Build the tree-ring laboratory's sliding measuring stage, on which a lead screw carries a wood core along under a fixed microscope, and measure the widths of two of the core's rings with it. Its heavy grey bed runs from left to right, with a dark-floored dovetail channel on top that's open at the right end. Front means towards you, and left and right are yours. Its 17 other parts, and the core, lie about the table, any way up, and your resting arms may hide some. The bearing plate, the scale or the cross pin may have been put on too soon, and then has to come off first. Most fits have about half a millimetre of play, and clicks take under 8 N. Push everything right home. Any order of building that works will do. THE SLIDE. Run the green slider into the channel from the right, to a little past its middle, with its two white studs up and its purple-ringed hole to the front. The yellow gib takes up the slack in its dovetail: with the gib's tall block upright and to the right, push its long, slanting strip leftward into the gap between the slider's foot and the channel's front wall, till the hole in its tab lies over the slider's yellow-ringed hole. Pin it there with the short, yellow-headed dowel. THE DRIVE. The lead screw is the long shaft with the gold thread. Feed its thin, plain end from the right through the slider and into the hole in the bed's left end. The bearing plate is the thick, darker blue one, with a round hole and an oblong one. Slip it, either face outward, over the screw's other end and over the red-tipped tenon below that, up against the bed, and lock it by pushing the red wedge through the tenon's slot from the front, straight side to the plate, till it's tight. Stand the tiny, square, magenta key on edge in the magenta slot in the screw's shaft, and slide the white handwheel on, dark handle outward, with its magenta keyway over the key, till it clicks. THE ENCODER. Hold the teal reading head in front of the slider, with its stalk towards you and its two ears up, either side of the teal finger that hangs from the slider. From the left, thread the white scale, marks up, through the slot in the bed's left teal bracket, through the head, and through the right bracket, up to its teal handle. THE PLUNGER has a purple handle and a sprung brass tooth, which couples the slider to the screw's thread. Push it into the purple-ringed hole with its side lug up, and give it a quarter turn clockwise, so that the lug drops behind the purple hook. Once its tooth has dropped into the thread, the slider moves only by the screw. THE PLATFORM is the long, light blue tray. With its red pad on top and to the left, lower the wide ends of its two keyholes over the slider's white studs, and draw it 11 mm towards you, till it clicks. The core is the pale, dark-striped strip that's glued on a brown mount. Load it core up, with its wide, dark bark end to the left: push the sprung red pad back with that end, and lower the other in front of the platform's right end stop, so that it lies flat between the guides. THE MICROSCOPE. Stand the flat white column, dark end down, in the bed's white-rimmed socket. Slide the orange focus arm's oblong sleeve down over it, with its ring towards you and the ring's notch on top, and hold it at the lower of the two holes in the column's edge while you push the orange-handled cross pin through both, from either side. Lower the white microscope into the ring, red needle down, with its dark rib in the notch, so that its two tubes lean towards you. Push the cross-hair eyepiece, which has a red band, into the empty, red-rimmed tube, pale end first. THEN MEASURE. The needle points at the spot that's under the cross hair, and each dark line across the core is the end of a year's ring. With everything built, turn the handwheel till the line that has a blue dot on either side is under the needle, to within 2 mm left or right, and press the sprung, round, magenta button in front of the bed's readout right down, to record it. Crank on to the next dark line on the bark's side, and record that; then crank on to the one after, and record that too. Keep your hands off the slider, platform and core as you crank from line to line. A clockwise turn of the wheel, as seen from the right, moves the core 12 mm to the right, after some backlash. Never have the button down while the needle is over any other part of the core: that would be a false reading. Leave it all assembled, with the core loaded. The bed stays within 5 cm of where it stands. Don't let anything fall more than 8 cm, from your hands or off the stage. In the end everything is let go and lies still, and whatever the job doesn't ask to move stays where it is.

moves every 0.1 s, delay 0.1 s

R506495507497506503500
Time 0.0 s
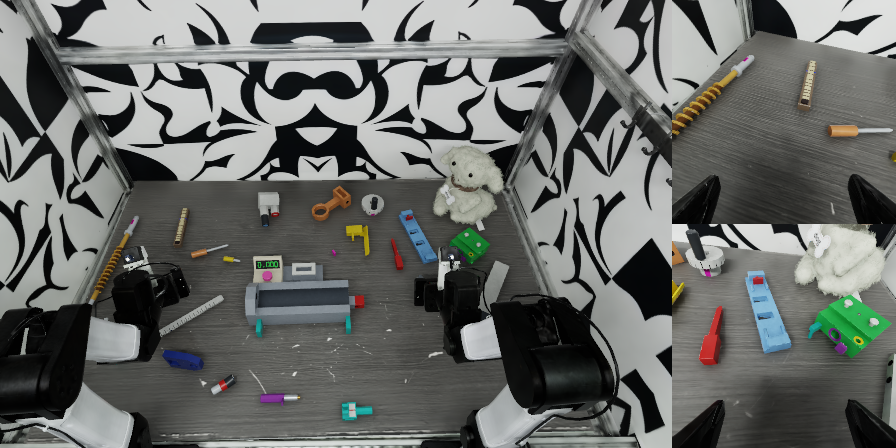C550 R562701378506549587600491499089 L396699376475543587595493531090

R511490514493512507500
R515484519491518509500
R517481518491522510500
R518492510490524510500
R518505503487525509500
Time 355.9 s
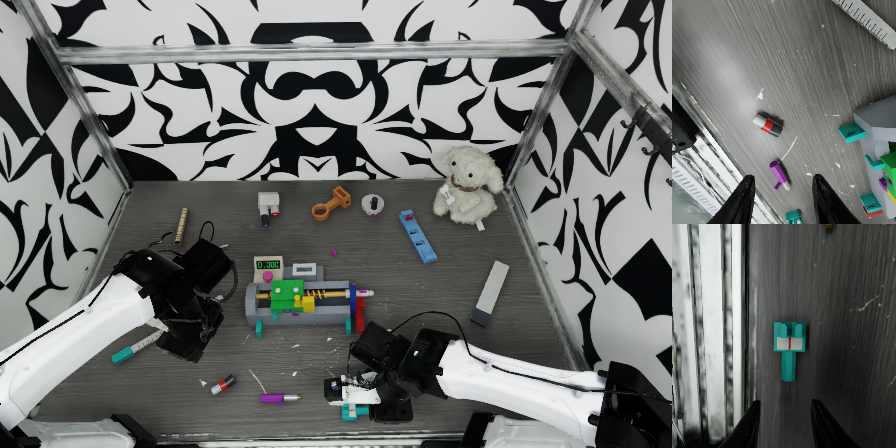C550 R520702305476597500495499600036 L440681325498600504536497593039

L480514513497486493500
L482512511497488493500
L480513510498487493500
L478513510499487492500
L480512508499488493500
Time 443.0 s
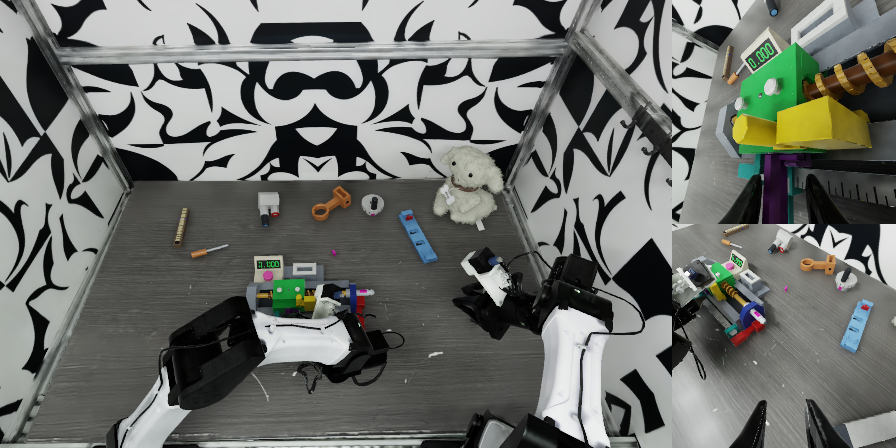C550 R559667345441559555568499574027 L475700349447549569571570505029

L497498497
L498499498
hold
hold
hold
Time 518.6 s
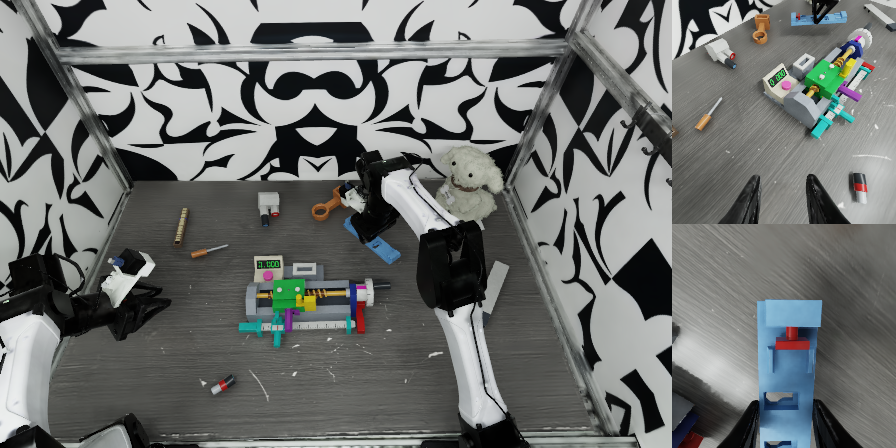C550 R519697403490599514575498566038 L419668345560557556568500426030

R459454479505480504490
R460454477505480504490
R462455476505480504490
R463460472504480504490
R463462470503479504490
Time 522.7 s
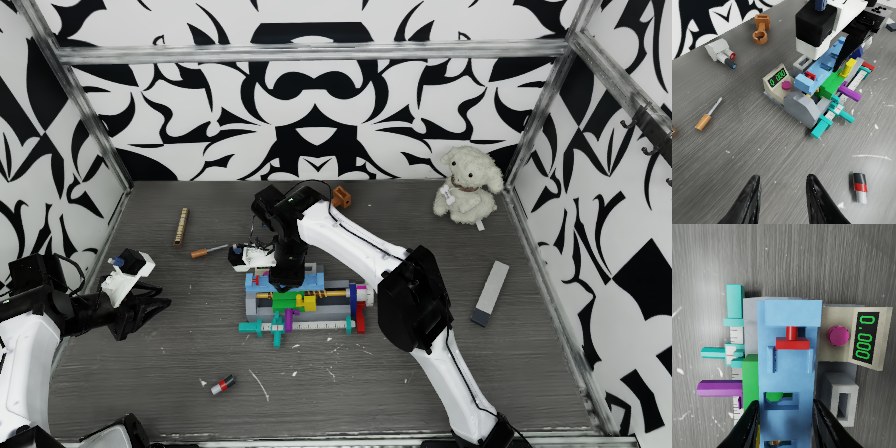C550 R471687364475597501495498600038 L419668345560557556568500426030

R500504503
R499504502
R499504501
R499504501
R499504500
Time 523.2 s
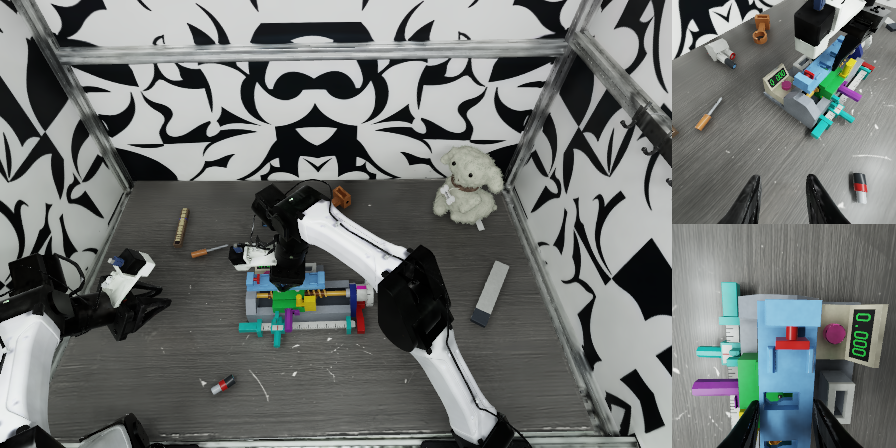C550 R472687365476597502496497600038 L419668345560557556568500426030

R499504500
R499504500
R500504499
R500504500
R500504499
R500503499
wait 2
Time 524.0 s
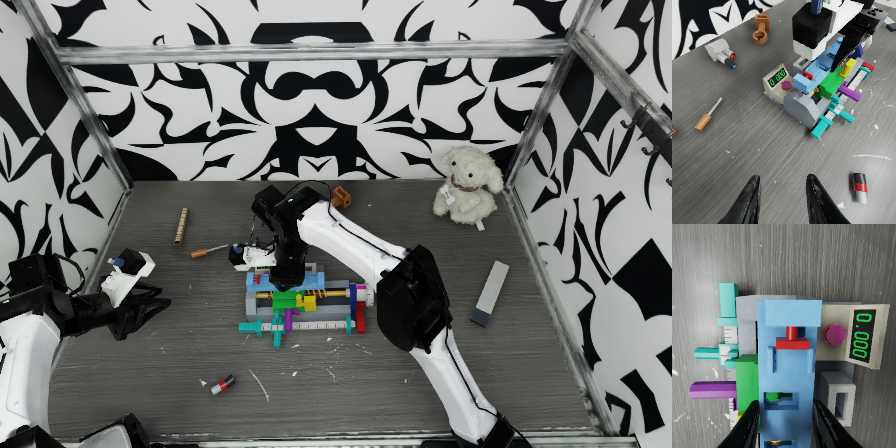C550 R472688365476597502496497600038 L419668345560557556568500426030

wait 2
R500502500
R500504501
R500506501
R501508501
R501508501
R502508499
R503507499
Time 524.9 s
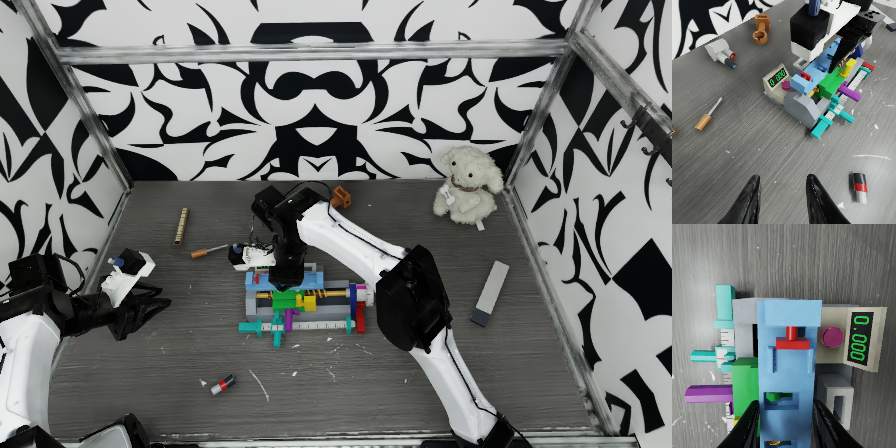C550 R471689366475597503496496600038 L419668345560557556568500426030

R503506499
R503505499
R503505499
R503504499
R502503499
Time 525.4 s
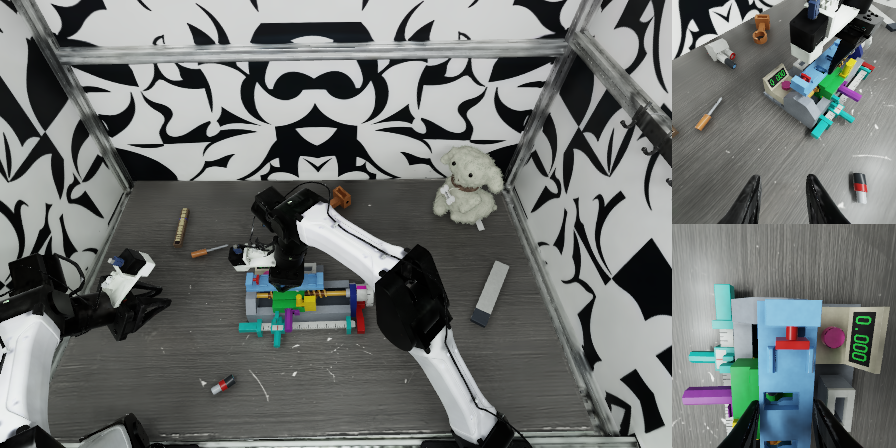C550 R471690365476597502496497600038 L419668345560557556568500426030

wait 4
R500501499
R500502499
R500503499
R500503499
R499502500
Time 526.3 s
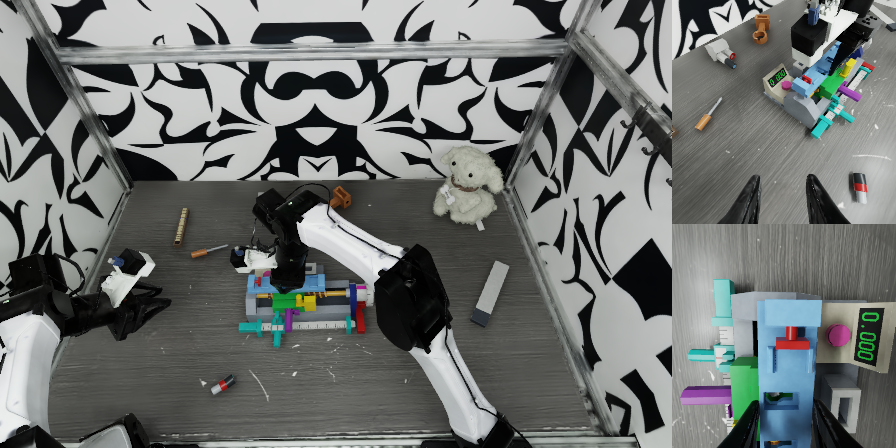C550 R472691365477597501497498600038 L419668345560557556568500426030

R499501500
R499502500
R500503500
R500505499
R500504500
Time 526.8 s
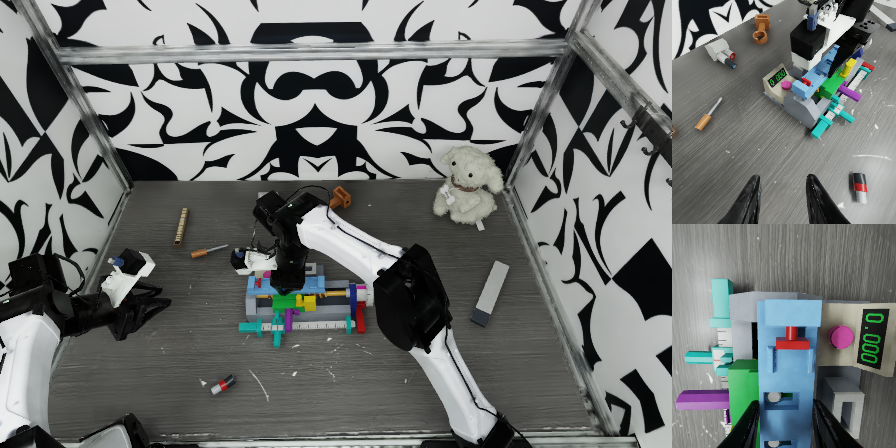C550 R472693365476597501497498600038 L419668345560557556568500426030

hold
hold
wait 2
R500501498
R500501497
R500501495
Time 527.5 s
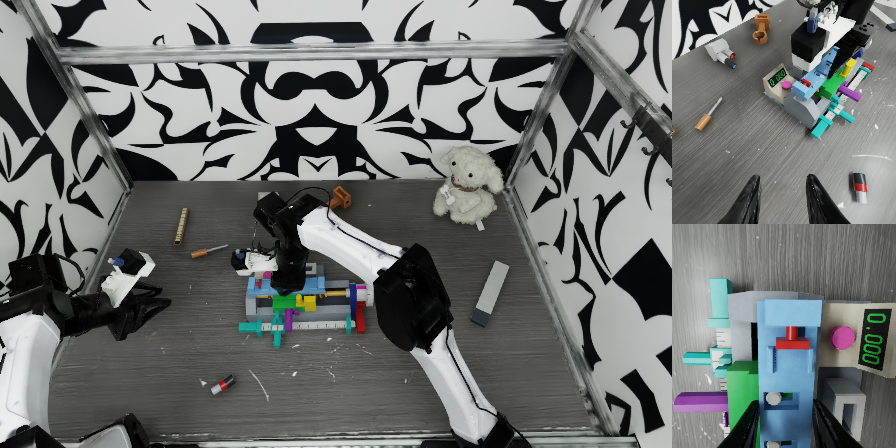C550 R472693365476597502497497600038 L419668345560557556568500426030

R500501493
R500501490
R501501487
R500503482496499498490
R497504478494498498490
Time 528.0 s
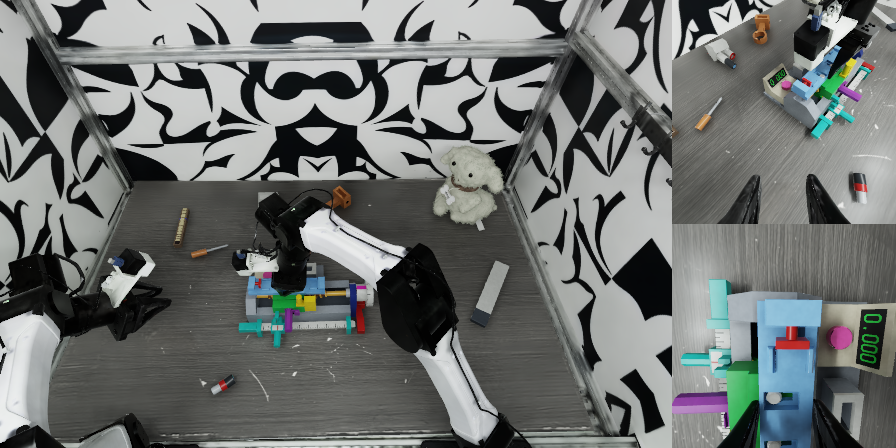C550 R472693365474597504497495600038 L419668345560557556568500426030

R495505472492497498490
R494506467490496498490
R493507463489496498490
R493507460487495499490
R493508460487495499490
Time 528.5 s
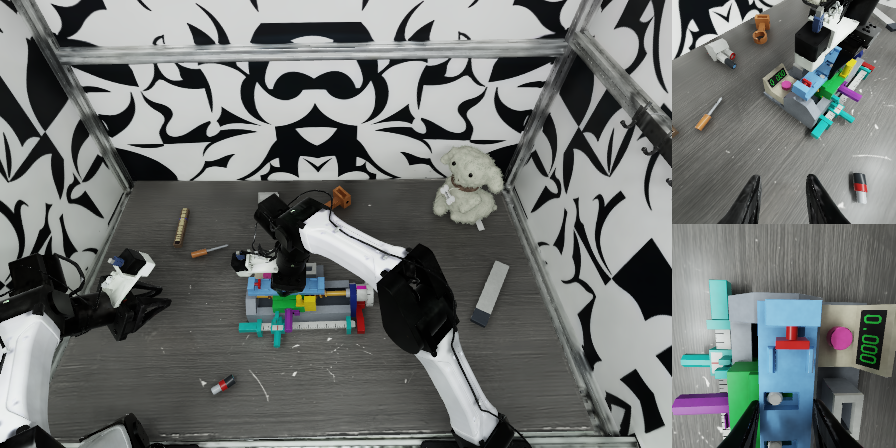C550 R471693365474597505497494600038 L419668345560557556568500426030

R493508461487495499490
R496507468489497498490
R498506475490498498490
R498505476491498498490
R499504480492499498490
R500504483493499498490
R501503486494499498490
R502502489495500498490
R502502492496500498490
R503501494497501498490
R504501497498501498490
R504501497498501498490
R503501496498501498490
R502501495
R502501495498500498490
R503501495
R503501495498501498490
R503501496
R503501496
R503501497
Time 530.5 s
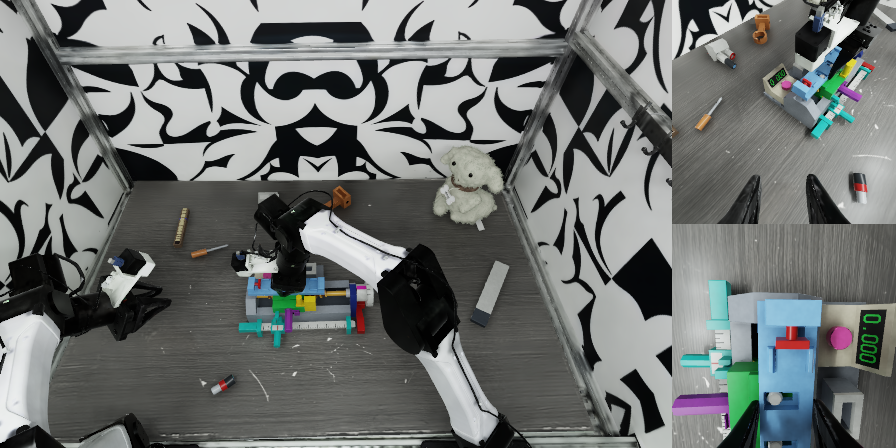C550 R471693365474596505497494600038 L419668345560557556568500426030

R503501497
R503500497
R503500497
R503501497
R503500497
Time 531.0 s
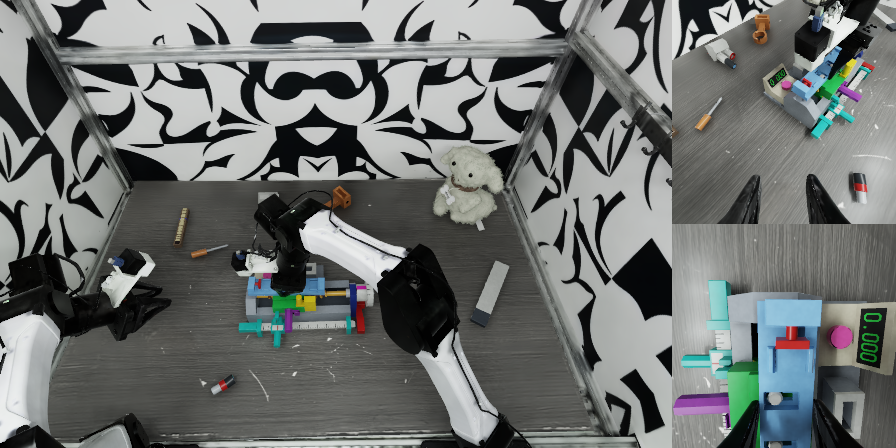C550 R472693365474597505498495600038 L419668345560557556568500426030

R503500498
R503500498
R503500498
R503500498
R503500498
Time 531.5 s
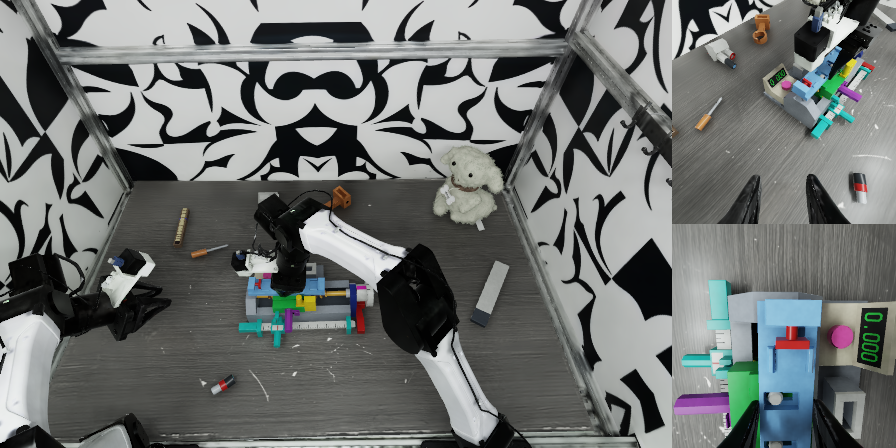C550 R472693365475597504498495600038 L419668345560557556568500426030

R502500498
R502500498
R502500498
R502500500
R502500503
R502500505
R501501505
R501502505
R500503506500499500490
R500505506
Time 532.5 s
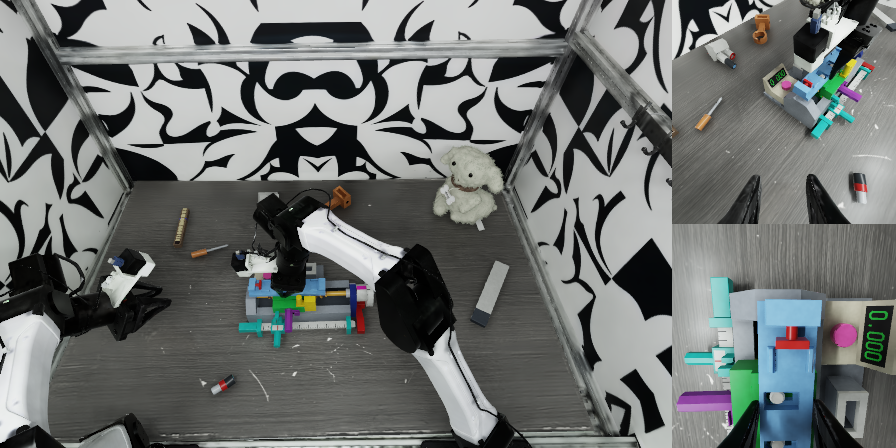C550 R472693364477597503498497600038 L419668345560557556568500427030

R501507505
R501508505500500500490
R502510504500500499490
R502510504
R502510504
R502510504
R502510504
R502510504
R502510504
R502509504
R502509504
R502509504
R501509503
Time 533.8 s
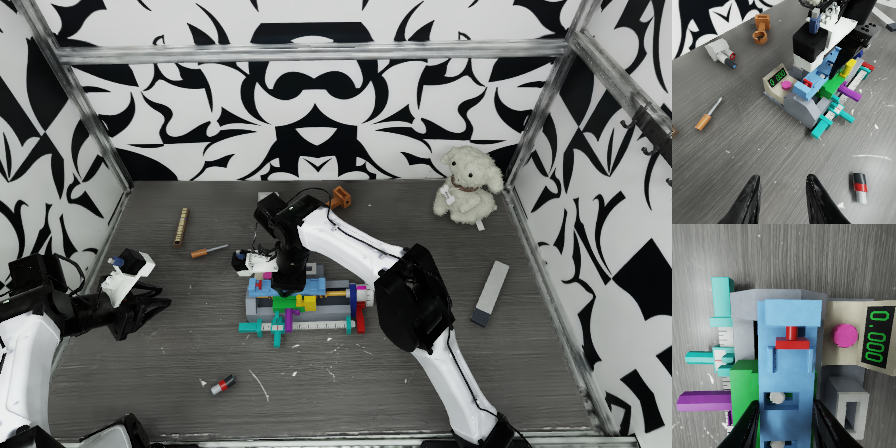C550 R472693365476597501497498600038 L419668345560557556568500427030

R501509503
R501508503
R501508503
R501508503
R501508503
R501508503
R501508503
R501508503
R500508501
R499508499500499499490
R499508498
R499508497
R499508495
R499508494
R498508492
R498508491
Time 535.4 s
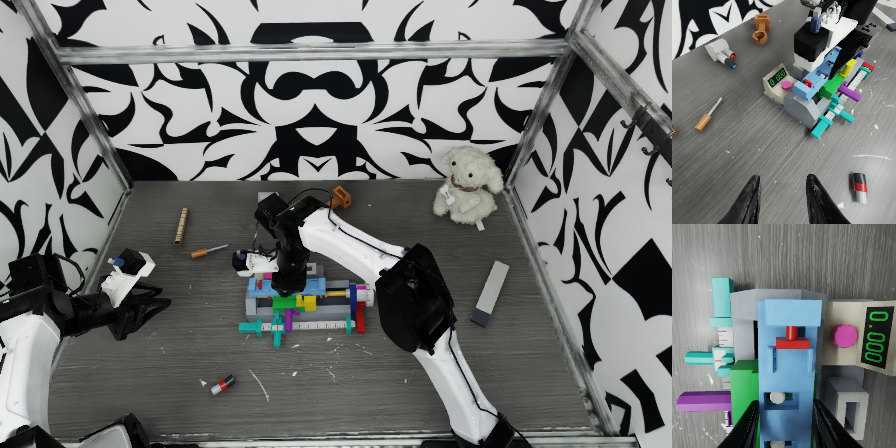C550 R472693364475597502497497600038 L419668345560557556568500427030

R498509489498498498490
R499509489498499498490
R499509487497499498490
R499509486497499498490
R499510484496498498490
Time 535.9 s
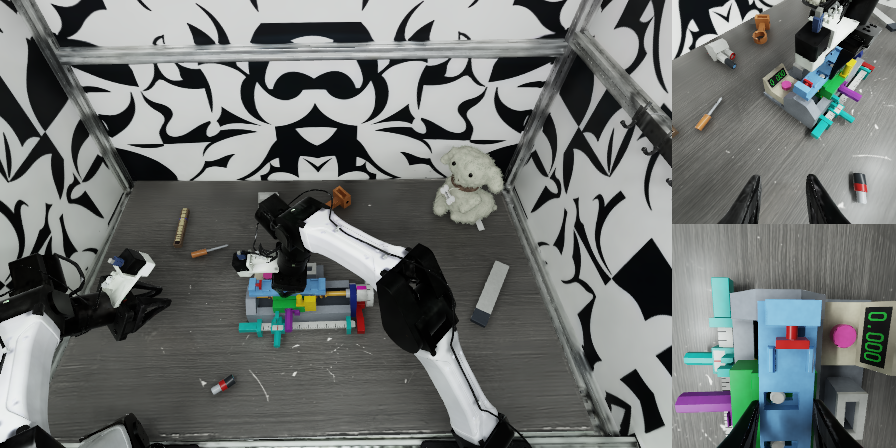C550 R472693364475597503497496600038 L419668345560557556568500427030

R499510482496498497490
R499510481495498497490
R498511479494498497490
R499511479494498497490
R499511479494498497490
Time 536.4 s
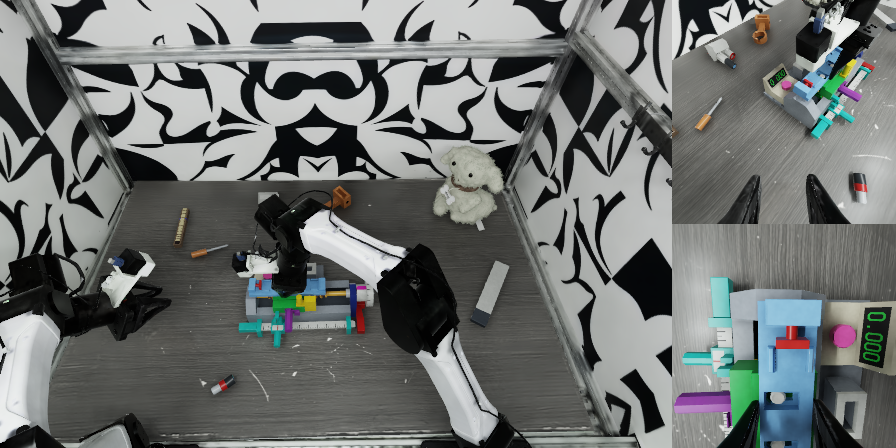C550 R472693364475597504497495600038 L419668345560557556568500427030

R499510479494498497490
R499510479494498497490
R499511479494498497490
R499510479494498497490
R499511479493498497490
R499511479493498497490
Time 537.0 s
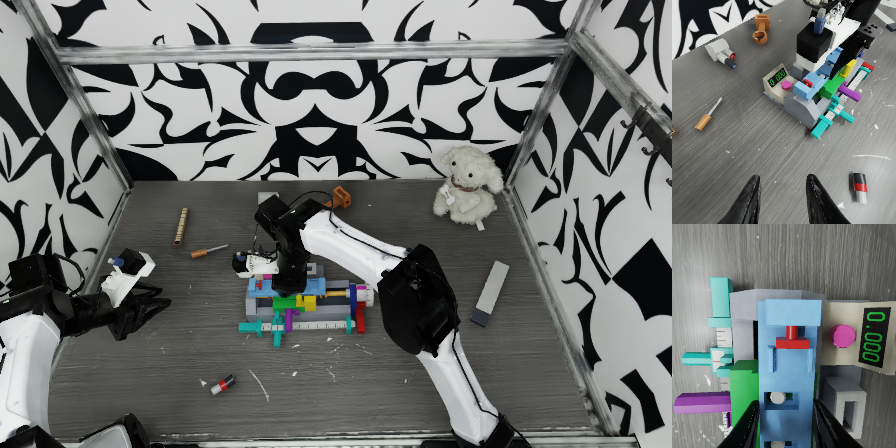C550 R472693364475597505497494600038 L419668345560557556568500427030

R499510479493498497490
R499510479493498497490
R499511479493498497490
R499511479493498497490
R499510479493498497490
R500500500500500500490
hold
hold
R498500497
R498500497
R498500497
R498500497
R498500497
R498500497
R498500497
R500500499
R500500500
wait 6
R500501501499500500490
R500502501498500500490
R499502501
R498502499498500500490
R497502497
R497503496498500500490
R497503495
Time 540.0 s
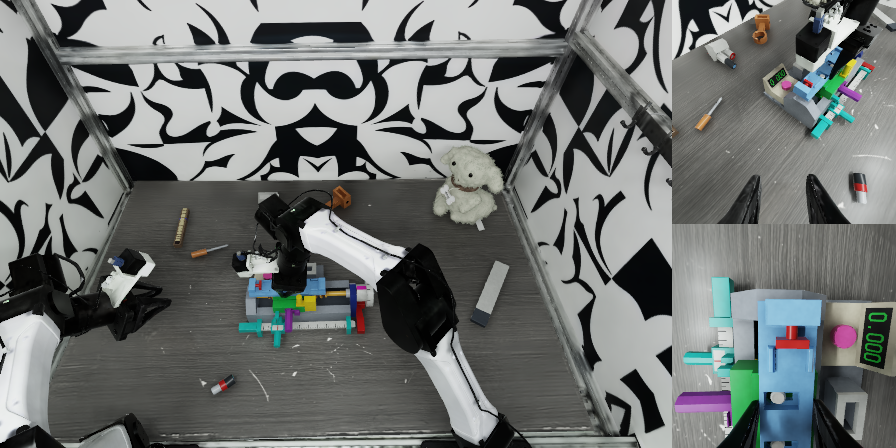C550 R472693364475597503496496600038 L419668345560557556568500427030

R496503494497499500490
R496503493497499500490
R497503493497499500490
R497504492
R498504492
R498504492
R499504492
R499504491
R499504490497500500490
R499505489497500500490
R499505488497500500490
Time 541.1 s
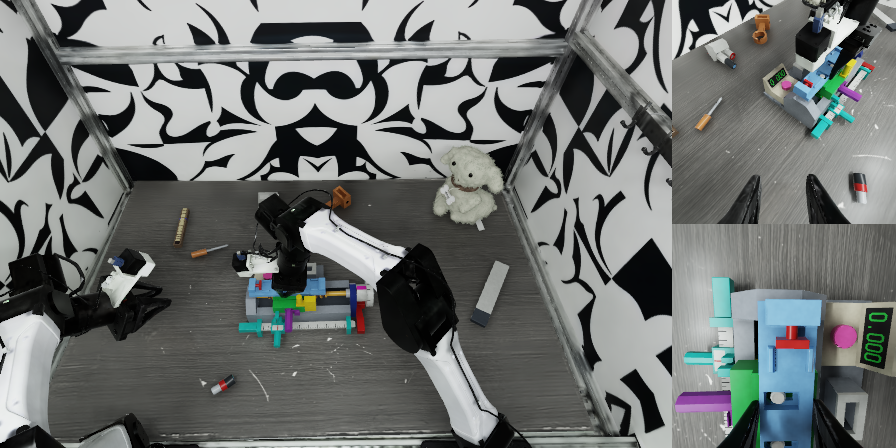C550 R472693364475597503496496600038 L419668345560557556568500427030

R500505487496500500490
R500505487496500499490
R499505487496500499490
R499505487496500499490
R500505487496500499490
R500505487496500499490
R499505487496500499490
R499505487496500499490
R500505487496500499490
R500505487496500499490
R500505487496500499490
R500505487496500499490
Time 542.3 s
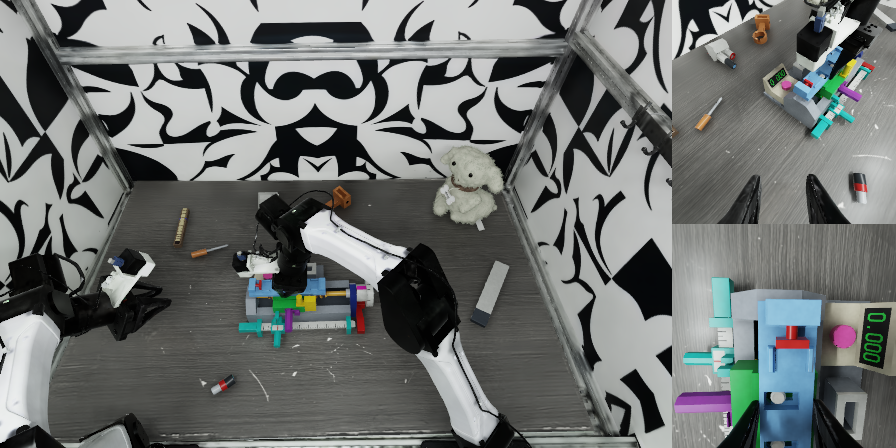C550 R472693364474597504496495600038 L419668345560557556568500427030

R500505487496500499490
R499505487496500499490
R497505487495499500490
R495504487495499500490
R493504487495498501490
R490503486495498502490
R489503484494497502490
R488503482493497503490
R487504478492496503490
R486504475491496503490
R486505472490496503490
R485505470490496503490
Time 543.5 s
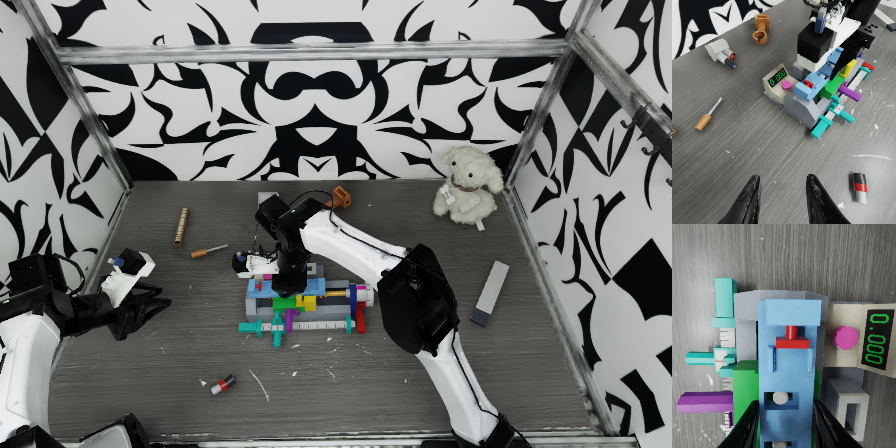C550 R472693364474597503496496600038 L419668345560557556568500427030

R487506470490496502490
R488506470490497502490
R490506471490497502490
R492507471490498501490
R494506476492498501490
R497505481493499501490
R498504487495500501490
